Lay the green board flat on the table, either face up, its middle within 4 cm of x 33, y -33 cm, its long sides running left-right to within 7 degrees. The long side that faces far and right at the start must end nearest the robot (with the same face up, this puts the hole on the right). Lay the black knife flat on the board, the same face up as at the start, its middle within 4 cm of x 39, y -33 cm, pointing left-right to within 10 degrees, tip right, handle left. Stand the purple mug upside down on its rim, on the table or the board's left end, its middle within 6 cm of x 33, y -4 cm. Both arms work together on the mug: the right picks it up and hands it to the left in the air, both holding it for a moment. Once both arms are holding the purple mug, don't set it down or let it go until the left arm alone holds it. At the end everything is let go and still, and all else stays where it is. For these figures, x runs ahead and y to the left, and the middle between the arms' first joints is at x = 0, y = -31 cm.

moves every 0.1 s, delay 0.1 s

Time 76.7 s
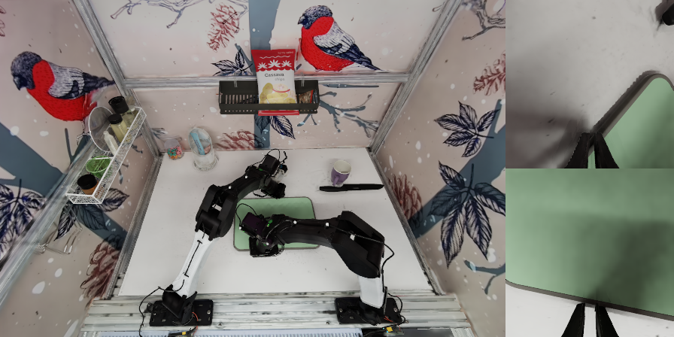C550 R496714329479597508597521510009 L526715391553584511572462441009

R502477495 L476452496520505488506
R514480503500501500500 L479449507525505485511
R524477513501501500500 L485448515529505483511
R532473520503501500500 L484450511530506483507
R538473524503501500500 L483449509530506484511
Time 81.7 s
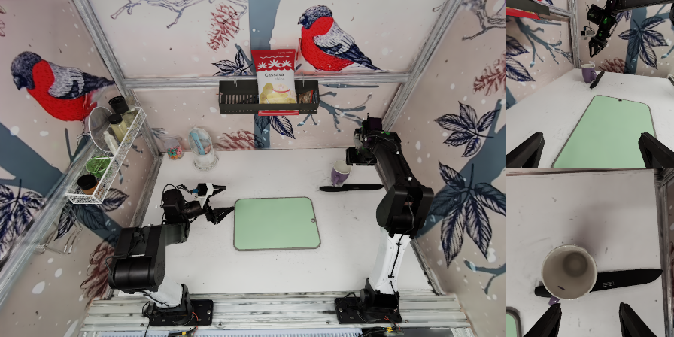C550 R599678410504590543600499494052 L471671361593505536536500407087

R495496500500497504500 L497489502509498501500
R493497498500497505500 L498490502509498501500
R491497499500497505500 L498489501509499501500
R491496499500497505500 L498490501509499501500
R491496499500497505500 L498490501509498501500
R491496499500497505500 L498490501509499501500
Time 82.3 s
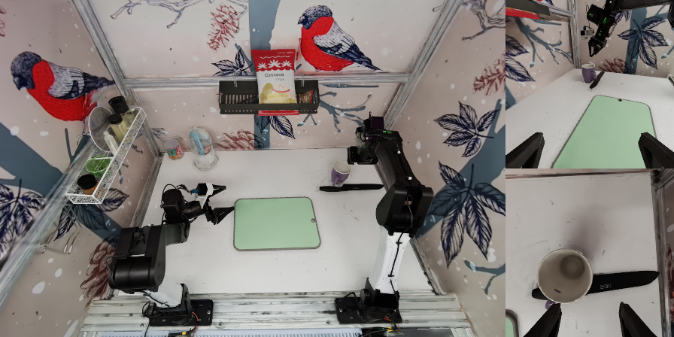C550 R600678411504590543600499494052 L471671361593505536536500407087

R491496498500497505500 L498490501509499501500
R491496498500497505500 L498490501509499501500
R491496499500497505500 L498490501509499501500
R491496499500497505500 L498490501508499501500
R491496499501497505500 L499491501508499501500
R491497498500497505500 L499492501507499500500
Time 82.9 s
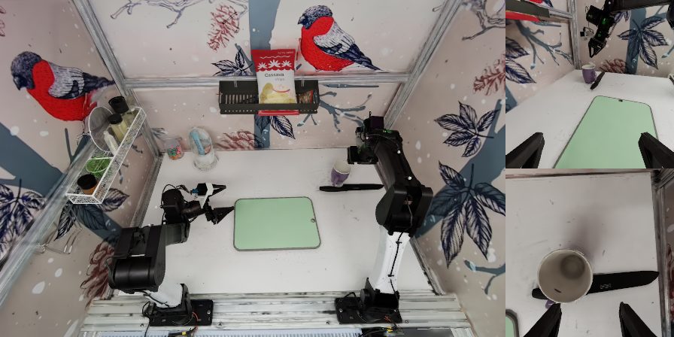C550 R600678411504590543600499494052 L471671361593504536536502407087

R491497498500497505500 L499492501507499500500
R491497498500497505500 L499493501506499500500
R491497498500497505500 L499495501504499500500
R491497498500497505500 L499496501503499500500
R493497498501498504500 L498496501503499500500
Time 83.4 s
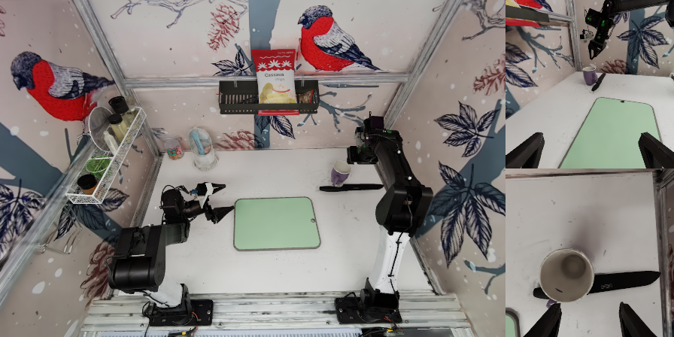C550 R599678411502590543600500495052 L471670361593503536536506407087

R495496499501498503500 L498497501503499500500
R497496499 L499496501503499500500
R498496499 L499496500503499500500
R499496499 L499497500503499500500
R499496499 L499497501503499500500
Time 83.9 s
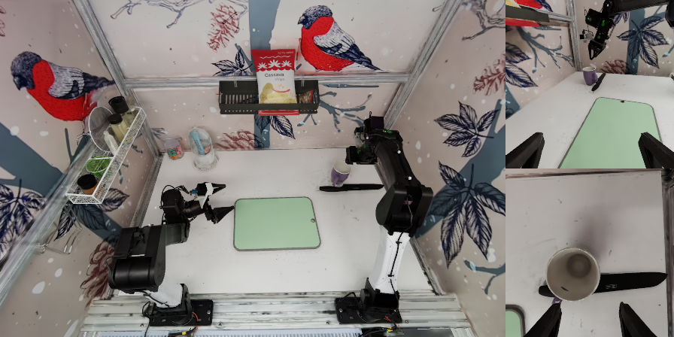C550 R598678411499590543600503497052 L471670361593503536536506407087

R500496499 L499496501503499500500
R500496499 L499496501503499500500
R500496499 L498496501503499500500
R505509504501501500500 L498496501503499500500
R510522509501503499500 L499496501503499500500
R510531513 L499496501503499500500
R509536515 L499496501503499500500
R505528513 L499496501503499500500
R503524511 L499496501503499500500
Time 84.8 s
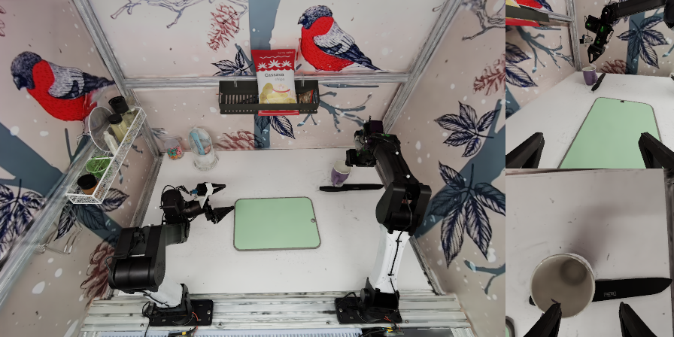C550 R601687414499591542600503495052 L471670361593503536536506407087

R503519510 L498496501503499500500
R503519510 L498497501503499500500
R502518507 L499497501
R502518505 L499498501
R502516504
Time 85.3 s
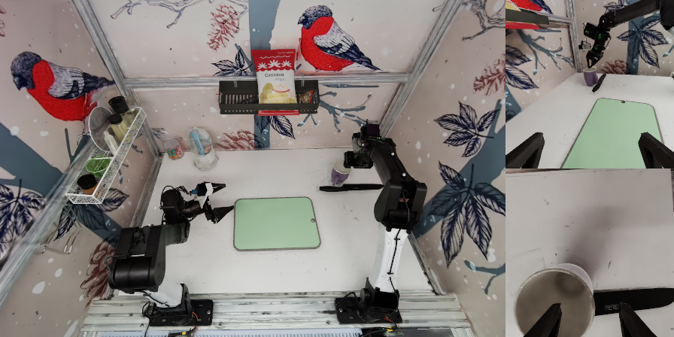C550 R601691416500590543600503495052 L471669361593503536536508407087

R502516505
R502517505
R501518504
R501518504
R501515502
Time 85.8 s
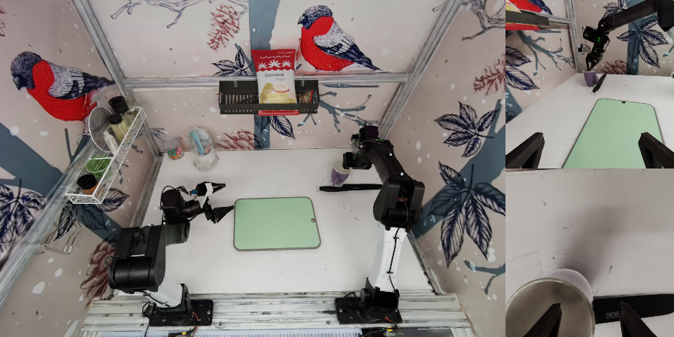C550 R601694418500590544600503495052 L471669361593502536536508407087

R501512501
R501510500
R501508500
R501508500
R501507500
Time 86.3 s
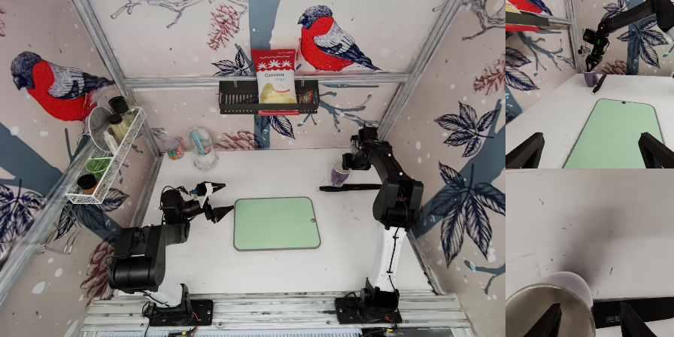C550 R601696418500590544600503495052 L471668361593502536536508407087

R501507500
R501507500
R501507500
R501506499
R501506499
R501506500
R501506499
R501506499
R501506500
R501505499
R501505499
R501505500
R501505500
R501505500
R501505500
R501505500
R500504500
R500503500
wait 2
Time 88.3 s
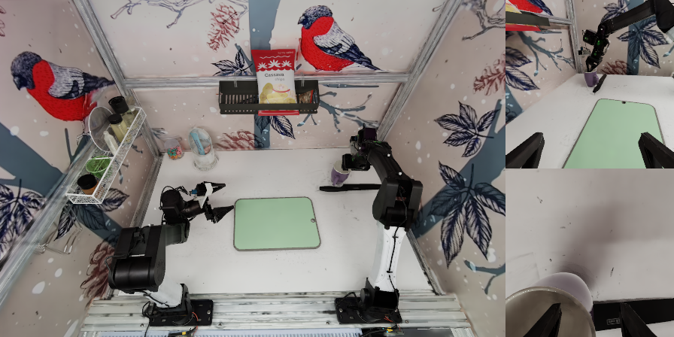C550 R601697418500590544600503495052 L471668361593502536536508407087

R500501499500501500460
R500501499500501500460
R500501499500500500466
R500500500500500500487
R500499500500500500493
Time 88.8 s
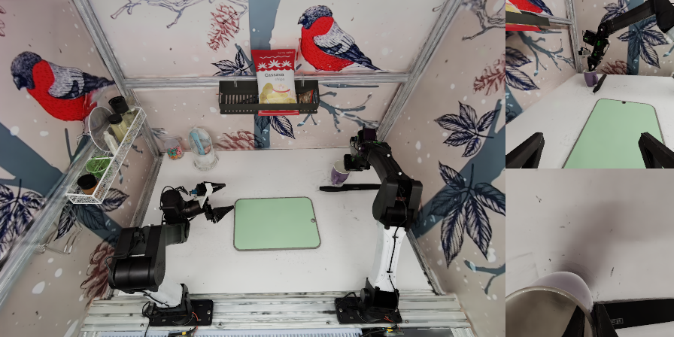C550 R601697418500590543600503495008 L471669361593502536536508407087

R500499500500500500493
R500499500500500500493
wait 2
R500482500503500500493
R500465499507500500493
R499445495509500500493
R498426491511500499493
R498427492511500499493
R487424491510501504493
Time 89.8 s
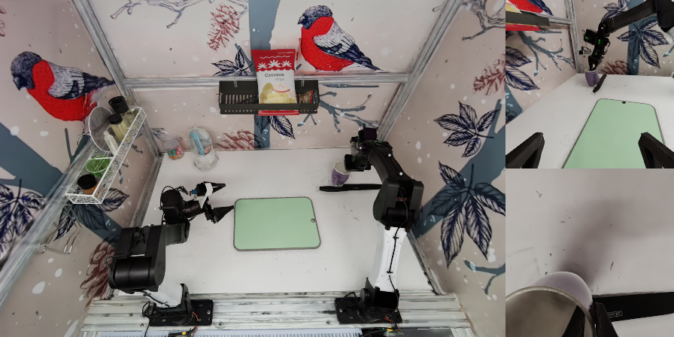C550 R601692415500591542600503494008 L471669361593502536536508407087

R476428491508501509493
R476439493507501509493
R465448489504501513493
R455456485502500516493
R453457485502500517493
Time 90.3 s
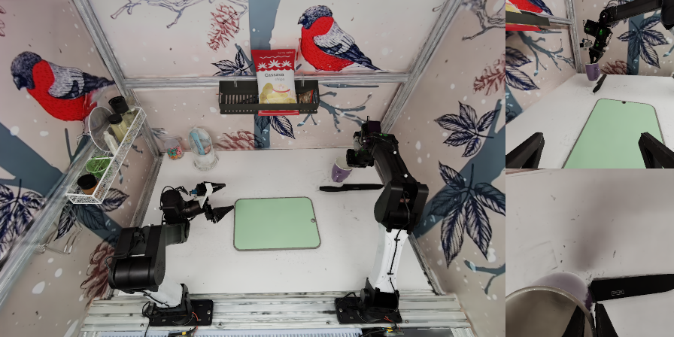C550 R596686411495592538599510490008 L471669361593502536536508407087

R449457485502500519493
R448455484501501520493
R454454486502501519493
R451454485502501520493
R448456483500502522493
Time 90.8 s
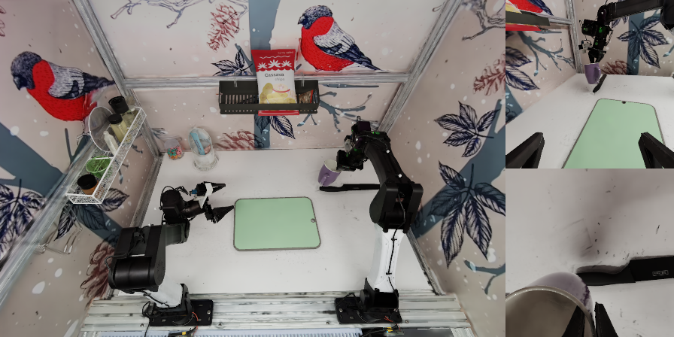C550 R582685406479593529596526486008 L471669361593502536536508407087

R452458483501501521493
R448457481500501522493
R446457479499501523493
R450458479499501522493
R447461477498501523493
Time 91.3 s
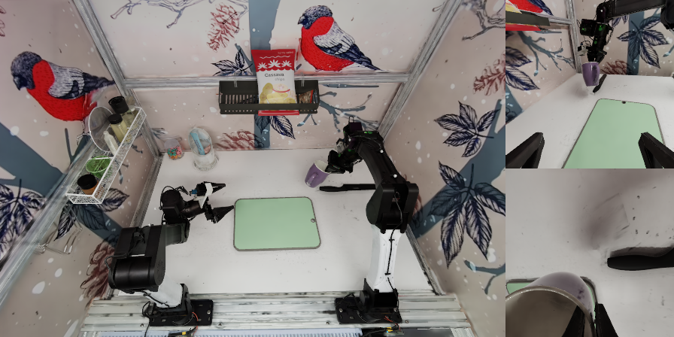C550 R568683401463590522589541479008 L471669361593502536536508407087

R445461476497501524493
R450461478498500523493
R447459480499500524493
R446458479499501526493
R450458481499501524493
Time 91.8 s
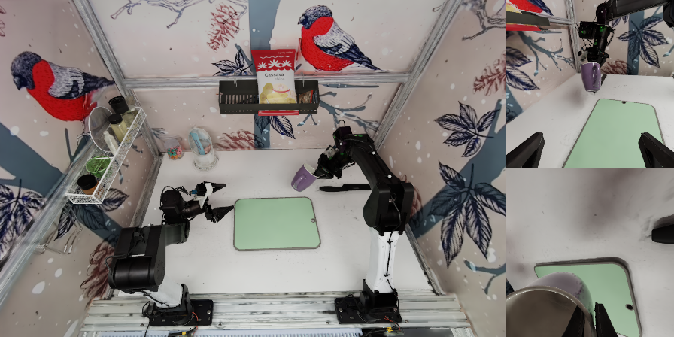C550 R554684395449585513579553469008 L471669362593502536536508407088

R447457480499500526493
R445455481499500527493
R449456481499500526493
R447455480499500527493
R445453480499500528493
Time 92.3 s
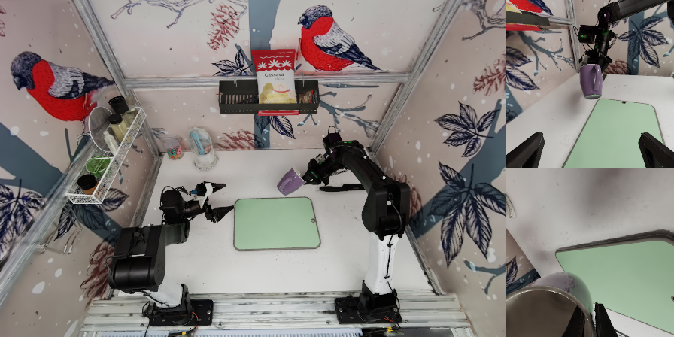C550 R539684389435575507567562460008 L471669362593502536536508407088

R450453481500500527493
R447451482499499528493
R446450482499499529493
R451450483500499528493
R450449481500499529493
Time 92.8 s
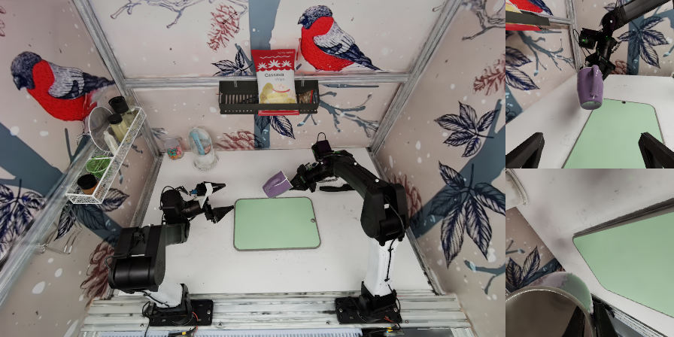C550 R525685382422563503552568449008 L471669362593502536536508407088

R451447482500499529493
R453446484501498529493
R463445489504497525493
R468444491506496523493
R473444492507496521493
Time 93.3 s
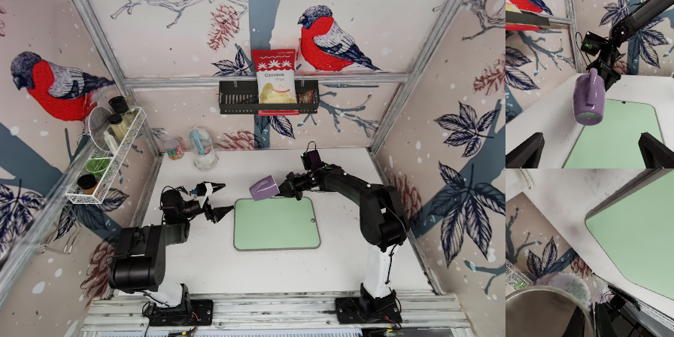C550 R512686378413549503538570439008 L471669362593502536536508407088

R474445489507495521493
R475446487507494520493
R477447487508494518493
R480447488509494517493
R481447489510494517493
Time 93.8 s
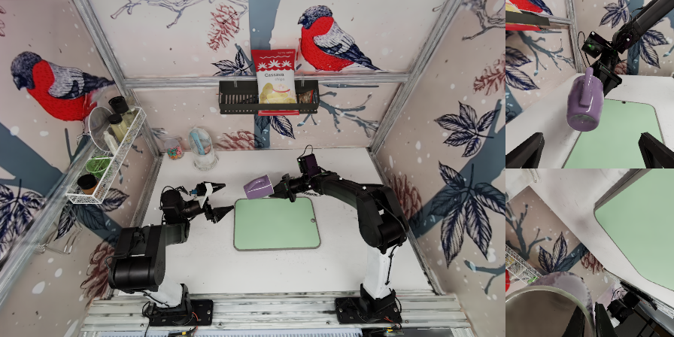C550 R507685376409542504529570434008 L471669362593502536536508407088

R482447489510493517493
R482448488510493516493
R485448489511493515493
R488450489511493513493
R491451490511492512493
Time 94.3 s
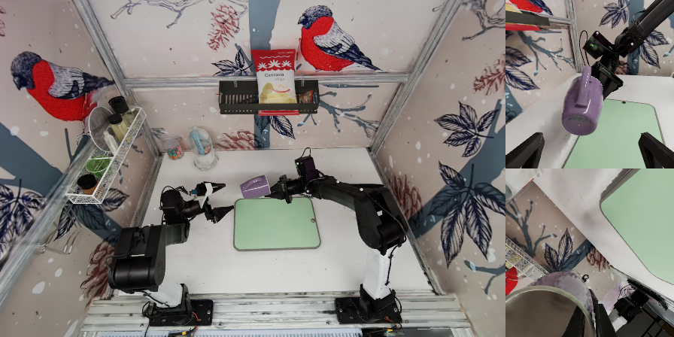C550 R503685376407537505525570432008 L471669362593502536536508407088

R492451491512492512493
R492451490512492512493
R493451491512492511493
R493452491512492511493
R493452491512493511493
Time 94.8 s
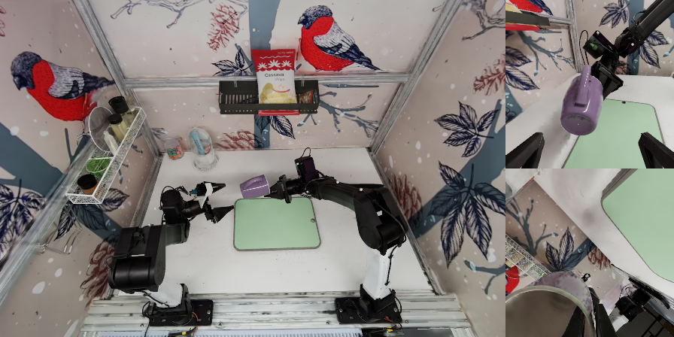C550 R503684376407536504524570432008 L471669362593502536536508407088

R493453491512493511493
R493453491512493511493
R493453491513492511493
R493453490513492510493
R493454490513492510493
R493454490512492510493
R494454490512492510493
R493454490513492510493
R493454490513492510493
R493454490513492510493
R494454490512492510493
R494454490512492510493
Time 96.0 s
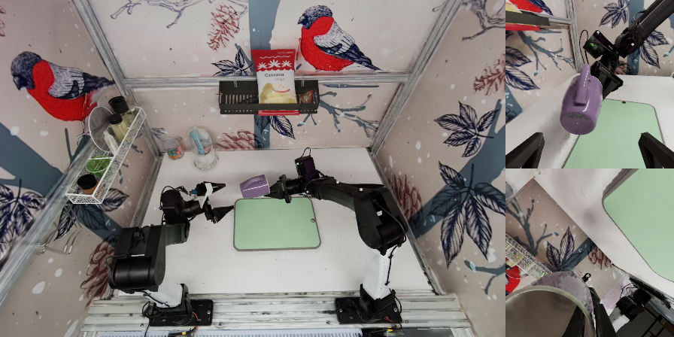C550 R503683376407536504524570433008 L471669362593502536536508407088

R494456491512493510493
R494461492511494509493
R494464493511494508493
R494465493510494508493
R495466492509494508493
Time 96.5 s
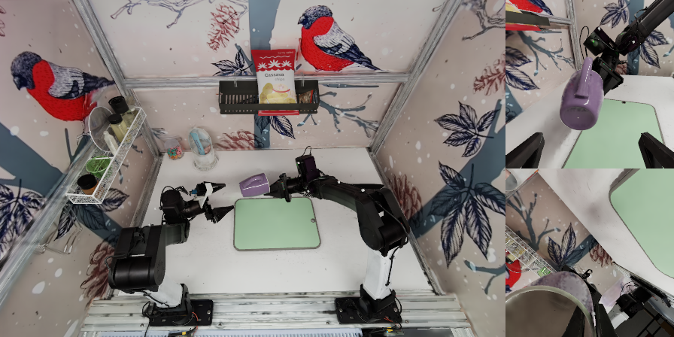C550 R503681375406534504523572434008 L471669362593502536536508407088

R495465492509494508493
R495465493509494508493
R495466493509494507493
R495466493510495507493
R495466493510495507493
R495466493509495507493
R495466493509495507493
R495466493509495507493
R495466493509495507493
R495466493509495507493
R495469494509495507493
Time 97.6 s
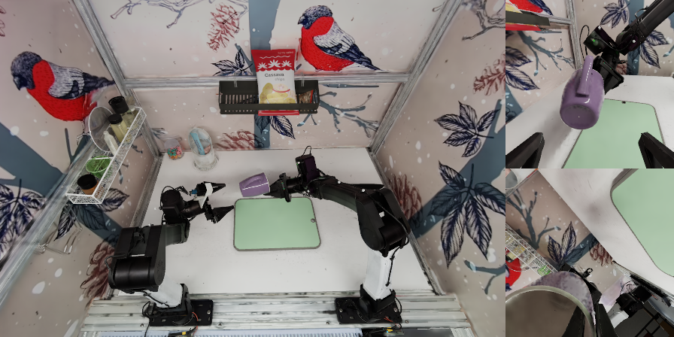C550 R502678374405532503523574436008 L471669362593502536536508407088

R496477496507496506493
R498489499504498503493
R499498501
R500501502
R500501502
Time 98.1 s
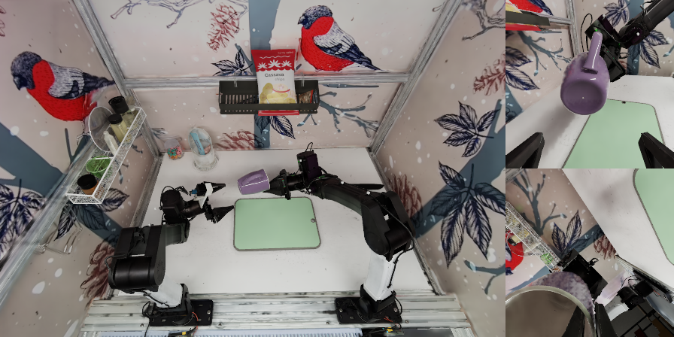C550 R501672373404527502521578441008 L471669362593502536536508407088

R500501502 L509493507498502499500
R500501502 L518487513496504497500
R500501502 L526483519495504496500
R500501502 L530482520496504496500
R500501502 L521487515497502497500
R500501502 L519491513498500498500
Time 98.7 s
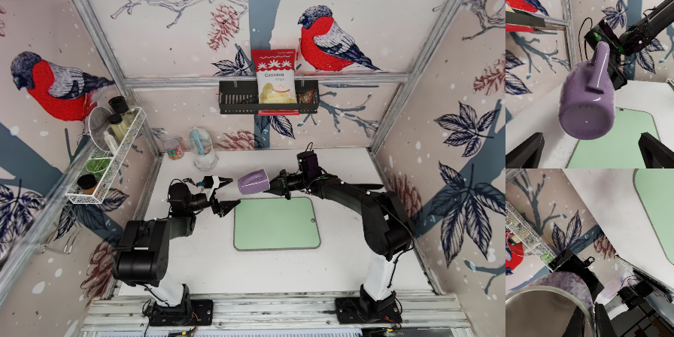C550 R501672373404527502521578441008 L479665366595501531531503405088

R500501502 L518494511
R500501502 L521494510
R500501502 L515493509
R500501502 L512493509
R500501502 L511493509
